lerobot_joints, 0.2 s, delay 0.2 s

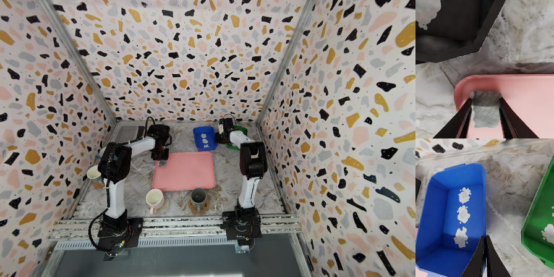R joints 5 111 79 -27 -13 9, 470 -227 92, 50 27 -82, 8 -96 -26, 4. L joints -25 120 84 -46 -4 -23, 384 144 18, 16 0 -99, -1 -100 0, 40. Camera -180 -62 891, 64 -9 -76, -8 -100 5
{"right_j1.pos": 5.1, "right_j2.pos": 110.6, "right_j3.pos": 78.7, "right_j4.pos": -27.0, "right_j5.pos": -12.9, "right_j6.pos": 8.5, "right_grip.pos": 5, "left_j1.pos": -24.7, "left_j2.pos": 120.2, "left_j3.pos": 83.7, "left_j4.pos": -46.4, "left_j5.pos": -3.9, "left_j6.pos": -23.3, "left_grip.pos": 44}

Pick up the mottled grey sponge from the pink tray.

{"right_j1.pos": 19.6, "right_j2.pos": 86.0, "right_j3.pos": 56.5, "right_j4.pos": -22.5, "right_j5.pos": 0.5, "right_j6.pos": 25.2, "right_grip.pos": 0, "left_j1.pos": -24.7, "left_j2.pos": 118.3, "left_j3.pos": 86.7, "left_j4.pos": -51.2, "left_j5.pos": -3.9, "left_j6.pos": -23.4, "left_grip.pos": 36}
